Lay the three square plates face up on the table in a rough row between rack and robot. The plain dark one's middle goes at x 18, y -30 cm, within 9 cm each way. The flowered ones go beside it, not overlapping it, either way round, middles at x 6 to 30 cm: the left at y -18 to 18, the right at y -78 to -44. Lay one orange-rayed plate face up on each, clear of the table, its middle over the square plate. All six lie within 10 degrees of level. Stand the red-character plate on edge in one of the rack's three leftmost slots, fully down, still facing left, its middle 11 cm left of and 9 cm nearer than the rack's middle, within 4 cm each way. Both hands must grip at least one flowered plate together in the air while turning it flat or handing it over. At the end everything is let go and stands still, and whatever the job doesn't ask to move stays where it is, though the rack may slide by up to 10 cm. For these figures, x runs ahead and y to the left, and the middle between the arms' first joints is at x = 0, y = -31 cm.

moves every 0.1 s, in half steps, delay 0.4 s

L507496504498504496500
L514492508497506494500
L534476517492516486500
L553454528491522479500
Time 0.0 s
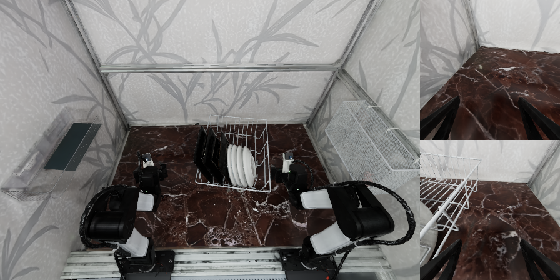C550 R584701376506545589599490498094 L422696372466534587594507534094

L573430533486530469481
L589430526478536462481
L605436510466542455461
L615442497456546452471
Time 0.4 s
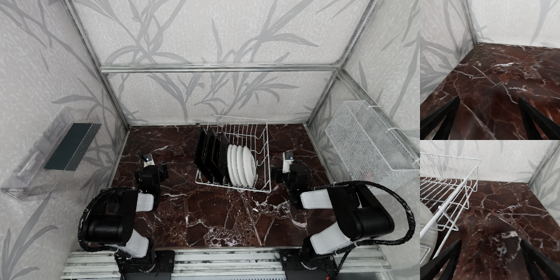C550 R584701376506545589599490498094 L423697372470540587595506531094

L626438482447548448474
L633428473444552445489
L638420462439552442494
L640422454434554441500
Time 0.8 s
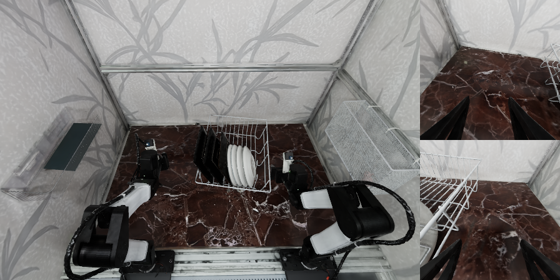C550 R584701376506545589599490498094 L437680379495549587598487512047

L630438446434552446500
L620444440438548448500
L590462439450536459500
L568472447460526470500
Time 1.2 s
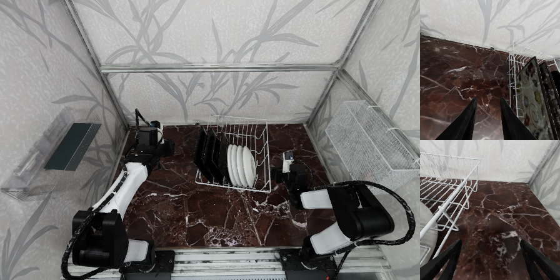C550 R584701376506545589599490498094 L455663381529562573593463494037

L544486456473518480500
L529490470482512487500
L519494479489508491500
L516490488494506494500
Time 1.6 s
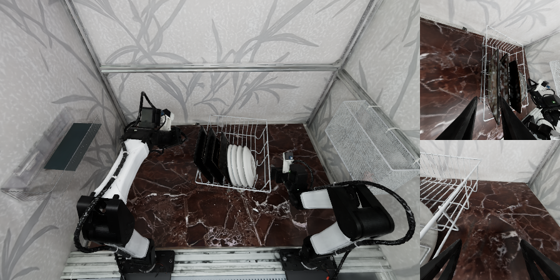C550 R584701376506545589599490498094 L468655377554567551582443489037

L514488492499504495500
L513486494499504495500
L512488495
L508490498
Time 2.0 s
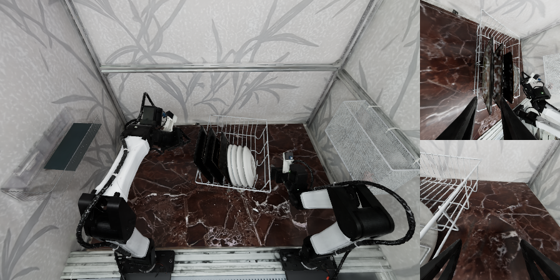C550 R584701376506545589599490498094 L470655374558569544579440491037

L504496500
hold
hold
hold
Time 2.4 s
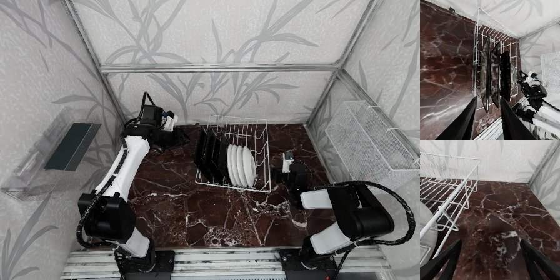C550 R584701376506545589599490498094 L472653373560568543578438490037

hold
hold
L506508506
L513518510
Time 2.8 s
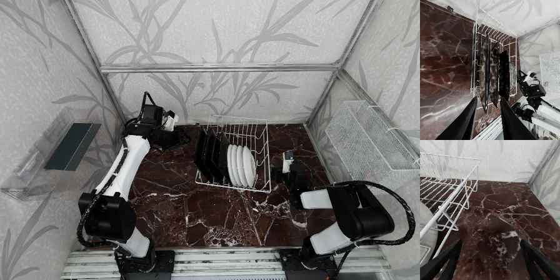C550 R584701376506545589599490498094 L472654373560568542577438490037

L526538519
L535558527
L538572531
L534574533
L525558537504494500492
L520548537506492501492
L515538534506492501492
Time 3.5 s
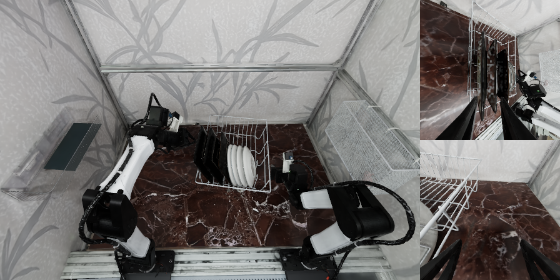C550 R584701376506545589599490498094 L477658374562567540576437489037

L514536529505494503500
L506530522505494503500
L500524516505496503500
L497518510503496502500
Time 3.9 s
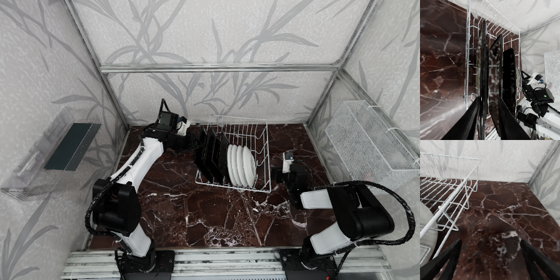C550 R584701376506545589599490498094 L483666378562567540576436489028

L493516508
L493516508502496504474
L493516508502496504474
L496510507503498502491
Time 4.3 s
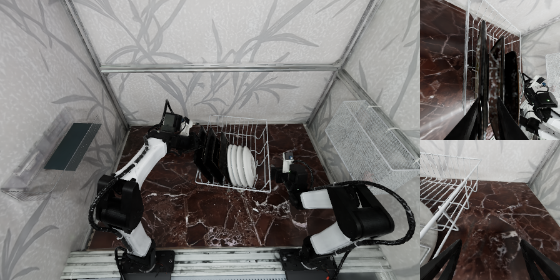C550 R584701376506545589599490498094 L485668380562567541576436489026

L497510505503498502494
L497510505503498502494
L497508505503498502494
L501478505507502495494
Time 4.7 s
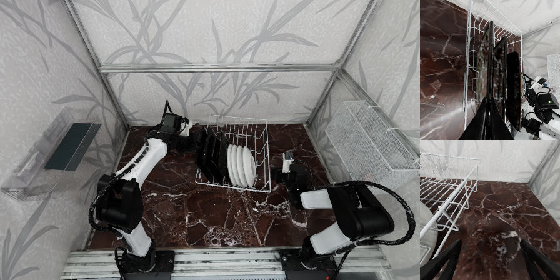C550 R584701376506545589599490498094 L484669380561567542577436490006

L505448507513506489494
L500426507513508485494
L495406504515510481494
L492388502513510477494
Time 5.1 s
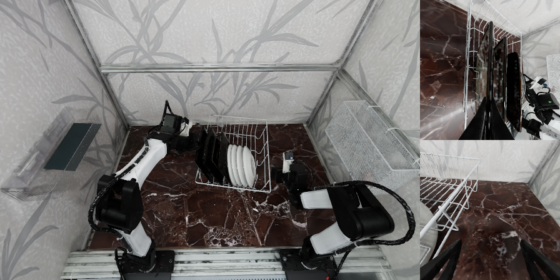C550 R584701376506545589599490498094 L484669380561567542576436490006

L487372502515510474494
L486360504517510471494
L485354503517512471494
L478354501515512474494
L473358498515512478494
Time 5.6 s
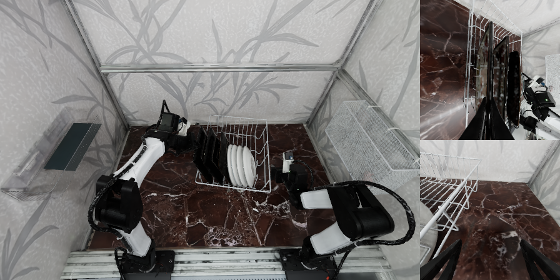C550 R584701376506545589599490498094 L482667379563567539575434494006

L462366501516510484494
L450374506517506491494
L456396505515504495494
L470416499513506494494
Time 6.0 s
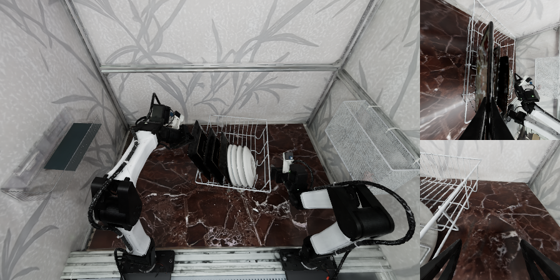C550 R584701376506545589599490498094 L477658381566564538571430495006

L493432489511508493494
L501438487514508492494
L504436489517508491494
L504432493519506490494
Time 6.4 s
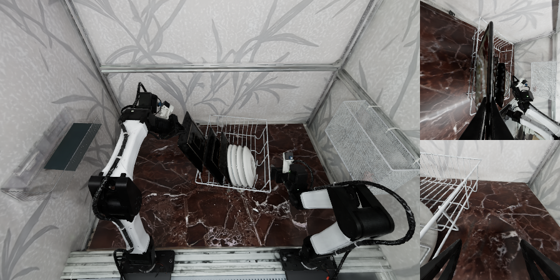C550 R584701376506545589599490498094 L467648385564565540572431498006

L505432496519506490494
L505430496519506490494
L505434496519506490494
L506446497517506491494
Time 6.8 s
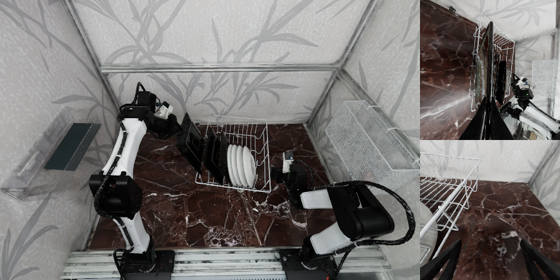C550 R584701376506545589599490498094 L467649384564567537573431499006

L511462493510506490494
L514468492509506492494
L514470492508504493494
L510476494507502495494
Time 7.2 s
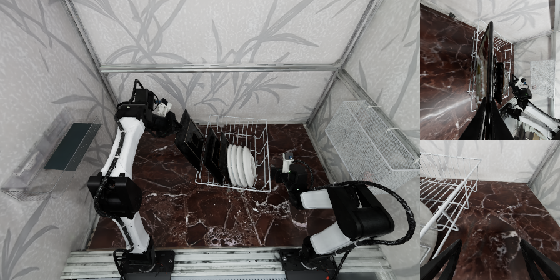C550 R584701376506545589599490498094 L466645384564565540572431496006

L505484499506502497494
L501496503
L499506506
L499510506
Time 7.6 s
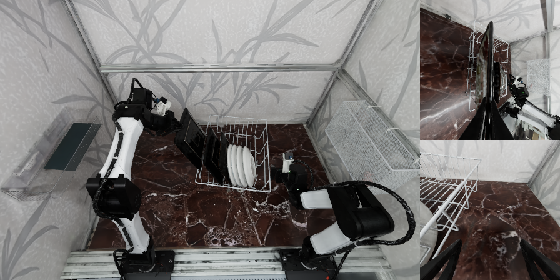C550 R584701376506545589599490498094 L467641383567562541570429492006

L499510506
L499512506
L497510505
L497510505
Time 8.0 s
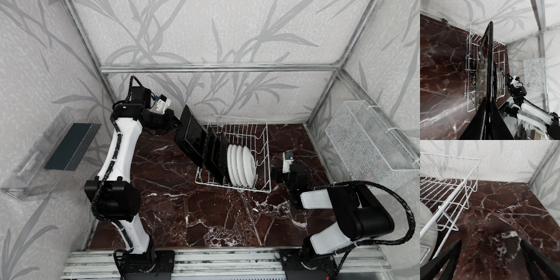C550 R584701376506545589599490498094 L467639383568560542569428490006

L498510503
L498512503
L498510503
L493506496498500511494
L489502487501500522494
L480484470511504541494
L474468453519508559494
L477456443528516572494
L479452437534520582494
R498496499498500503484 L485464443536526585494
R497492498499498506484 L485472450539528589494
R486474492493496519467 L488476461542532587494
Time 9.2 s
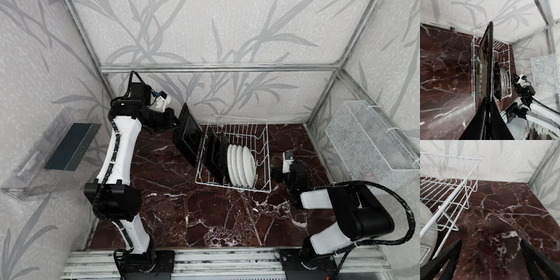C550 R584701376506545589599490498094 L466634380558568545581444480006

R475452488491494532475 L489472471547532587494
R460426477484492548478 L491458476556534583494
R451416465475490559490 L495444481562536580494
R440418440463486569495 L501432478572538571494
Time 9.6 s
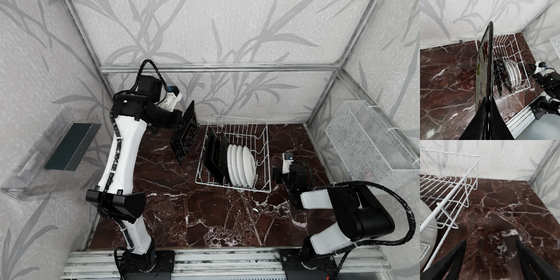C550 R584702374505547588600491500067 L471630373543577548588478457006

R430424421451484573500 L507426481576540565494
R422426400442482577500 L519430479580542553494
R416420389435480580500 L530428476585546544494
R415412379434480579500 L541442466587548534494
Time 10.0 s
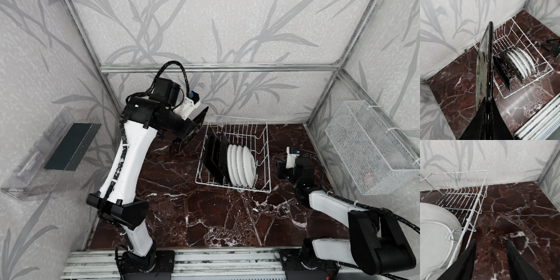C550 R579688373492548587599511503046 L477627367533578552577510436006

R413404374432480578500 L547448455588552523494
R414398372430480577500 L542460443590552512494
R414392369431480576500 L538464434592552505494
R413386374430478573500 L537464427592550493494
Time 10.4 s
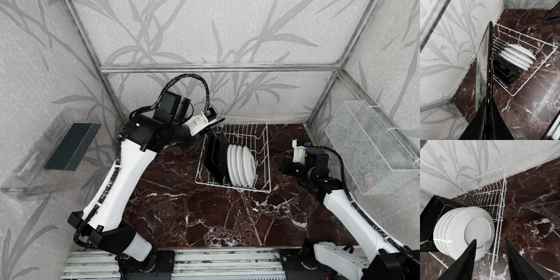C550 R567668361462556574586550506046 L486625353540570560544543421006

R412380373431476571500 L541458424593550482494
R419386384434474563500 L543456437583542476494
R428398396436474555500 L543456449575534474494
R446430421447480541500 L537444480561520475494
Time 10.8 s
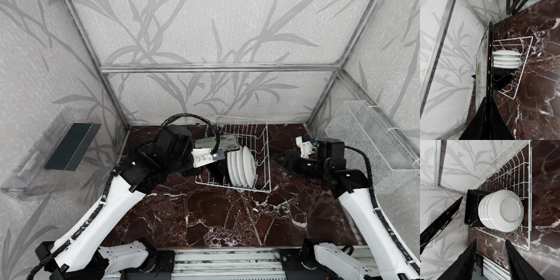C550 R555650346437555555563578495046 L493634335558558557511564424006

R461454436457484531500 L527436502552508474494
R477476457471490518500 L517424523544494475494
R486484471481492512500 L506418534540488475494
R490486481491494508500 L501418538537484475494
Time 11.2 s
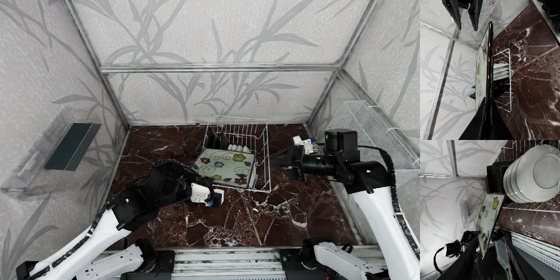C550 R545633334420547537543588482046 L498641319575546547494576435006

R493488484494494506500 L499420538535482476494
R495488485497494505500 L497424537534482478494
R495488485497494505500 L497428537533482480494
R495490488498494503500 L496430535530482480494
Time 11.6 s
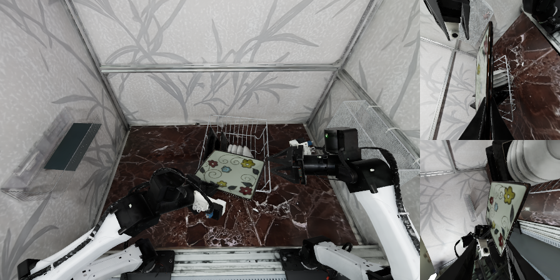C550 R542630329415544529536589472046 L501642316580542543490580440006

R497494494 L499436534525484480494
R498498496 L500446528522486482494
L501454522516490484494
L503464515511494488494
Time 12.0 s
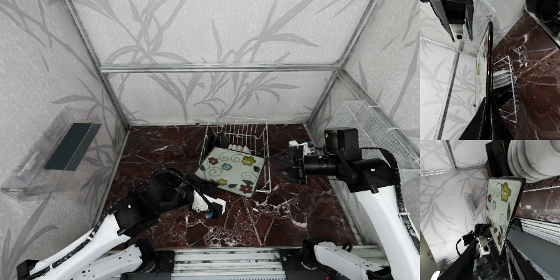C550 R541629328414543527535589471046 L501640317580538546493583445006

L504472509508496491494
L504476505505500491494
L505478503505500491494
L506478501505502491494
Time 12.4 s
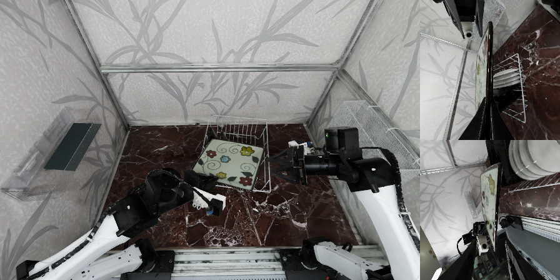C550 R541629327413542525535589470046 L500636320579532552498586450006

L506478501505502491494
L506478501505502491494
L506478501505500491494
L505478503505500491494
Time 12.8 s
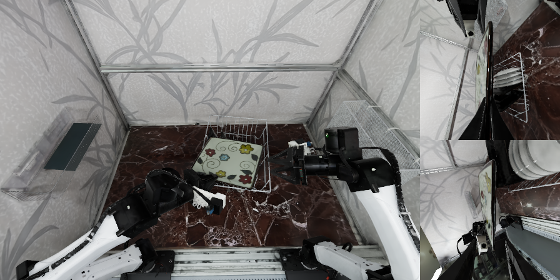C550 R541629327413542525535589470046 L500636321578532553499587450006

L505478503505500491494
L505478503505500491494
L505478503505500491494
R493508505 L505478503505500491494
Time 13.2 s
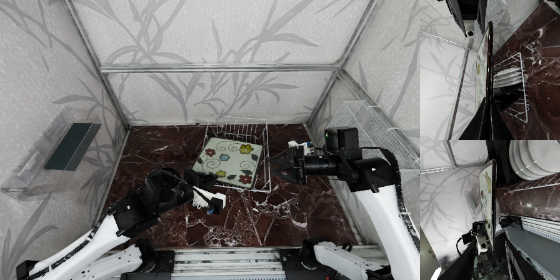C550 R541629327413542525535589471046 L500636321578532553499587450006

R484516512503502499500 L505478503505500491494
R467530520504504500491 L505478503507500492494
R457542531504508500491 L505478503507500492494
R454538536504512500489 L505478503507500492494
R457524542507514504493 L505478503507502492494
R465512540507516504492 L505478503507502492494
R471510539505514503495 L505478503507500492494
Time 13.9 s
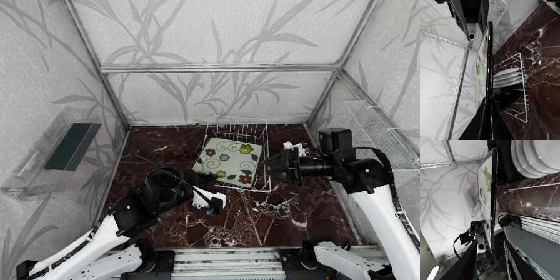C550 R536633326412543521537589472038 L500636321578532553499587450006

R481506533503514502500 L504478505505500491494
R490508529503512502500 L504478505505500491494
R499508522501512503500 L505478503505500491494
R502506517501510503500 L504478505507500492494
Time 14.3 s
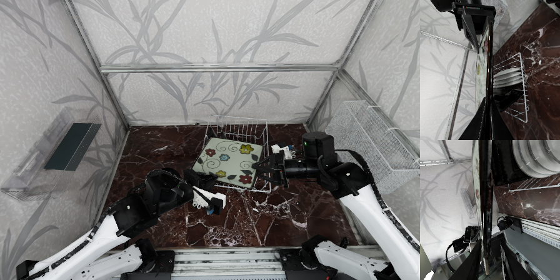C550 R530637328412542523536589474028 L500636321578532553499587450006

R501504514500508500473 L504478505507500492494
R502504513502506501473 L504478505507500492494
R501504510500506500491 L505478503507500492494
R502502508502504501493 L505478503505500491494
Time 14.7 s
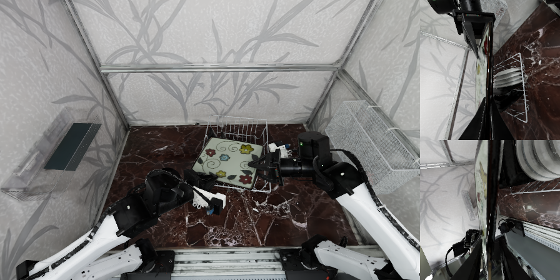C550 R527637331413542525535590474027 L500636321579532553499587450006

R502502508503504499493 L505478503505500491494
R501502505503504499493 L505478503505500491494
R501500505 L505478503505500491494
R501500505 L505478503503500490494
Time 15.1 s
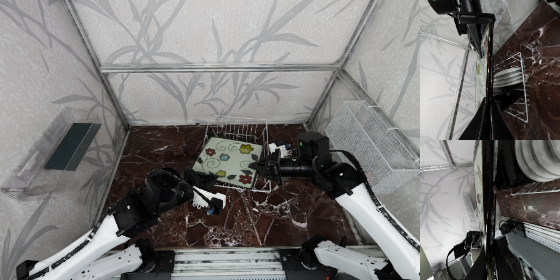C550 R527638331413541526534590473007 L500636321578531554498587451006

R501500505 L505478503503500490494
R501500505 L505478503503500490494
R501500505 L506478501503500490494
R501500505 L506478501503500490494
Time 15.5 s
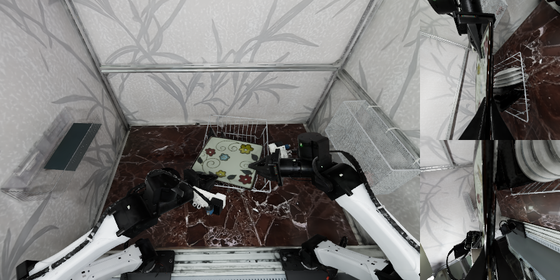C550 R527638331413541527534590473007 L500636321578532554498587451006

R501500505 L505478503503500490494
R501500505 L505478503503500490494
R501500505 L505478503505500491494
R501500505 L505478503505500491494
R501500505 L505478503505500491494
R501500505 L505478503505500491494
R501500503 L505478503505500491494
R499486502505500503493 L506496501500500496514
R497474501510498506493 L504514500495500501500
R496468500512496507493 L499522497494500506519
R492456491516488512493 L492546491490502517507
R489456482514484512493 L471538479490502517515
R487456479514482512493 L452530468492502518511
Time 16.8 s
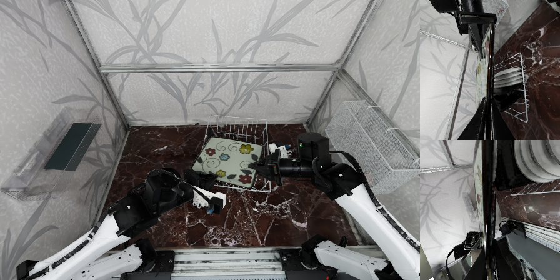C550 R528639333415542530534589471008 L501634321579528554503587451020

R502462469513480514493 L432526466480494514506
R517454459514478520493 L427554474464488518500
R557456450517486526493 L438588508436476519500
R590452439520492530493 L453616533412468516500
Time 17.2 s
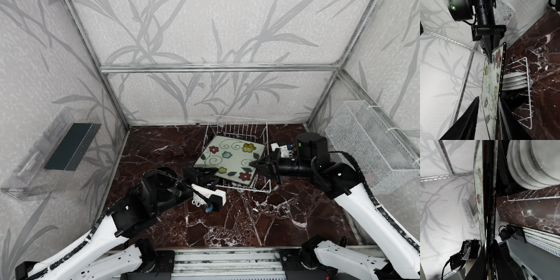C550 R529642335418547533537587468007 L499625319582518554510588455037

R608458428525504533493 L466636559395462511500
R605470426527508534493 L478648575386460506500
R586486427527514537493 L483664589379458502500
R570498434526516538493 L485672590375458497500
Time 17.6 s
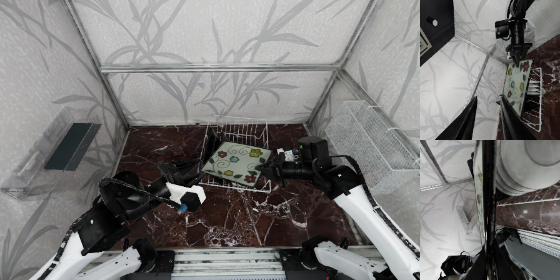C550 R542650335424551540535584459007 L487609317579505561532582452037

R557504445530520536493 L480670588376460491500
R549504455537524533493 L474664582376460486500
R543512465542526524493 L469666577375462481500
R543524477540528518493 L471666571374464478500
